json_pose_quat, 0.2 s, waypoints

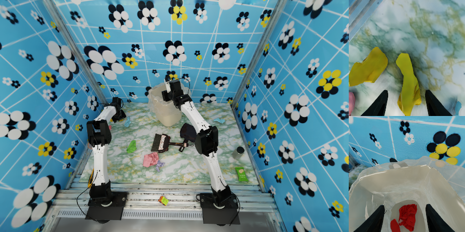R 597 -5 285, 81 41 -43, 45 -89 0, 62. L 569 405 20, 31 27 -91, 64 -77 -1, 57. Camera -116 -71 874, 65 2 -76, 2 -100 -1
{"right": {"position": [0.597, -0.005, 0.285], "rotation": [0.124, -0.823, -0.195, -0.519], "gripper": 0.062}, "left": {"position": [0.569, 0.405, 0.020], "rotation": [0.077, -0.919, -0.332, -0.198], "gripper": 0.057}}

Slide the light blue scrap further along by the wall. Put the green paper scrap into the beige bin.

{"right": {"position": [0.596, -0.005, 0.288], "rotation": [0.126, -0.821, -0.193, -0.522]}, "left": {"position": [0.569, 0.404, 0.021], "rotation": [0.077, -0.919, -0.332, -0.199], "gripper": 0.058}}
